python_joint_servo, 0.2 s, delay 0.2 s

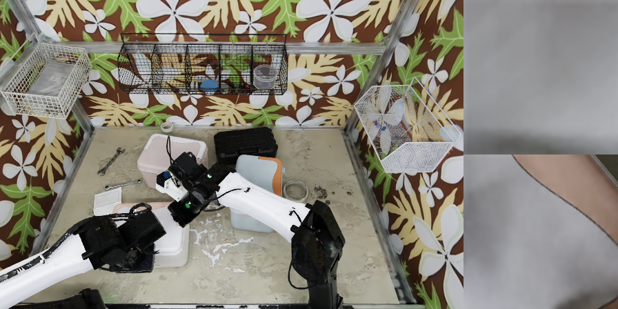R joints 51 109 97 -53 -21 5, 229 97 169, -5 53 -84, 77 -51 -37, 0. L joints -53 62 51 -73 -7 -55, 122 182 126, 14 0 -99, 4 -100 0, 42. Camera -106 -59 876, 63 0 -78, 0 -100 0
right.servo_j([0.896, 1.899, 1.695, -0.922, -0.369, 0.095])
right.gripper.move(0.000)
left.servo_j([-0.922, 1.083, 0.893, -1.277, -0.121, -0.969])
left.gripper.move(0.042)

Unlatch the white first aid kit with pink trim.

right.servo_j([0.897, 1.914, 1.685, -0.947, -0.359, 0.092])
left.servo_j([-0.817, 1.175, 0.994, -1.364, -0.003, -0.849])
left.gripper.move(0.030)
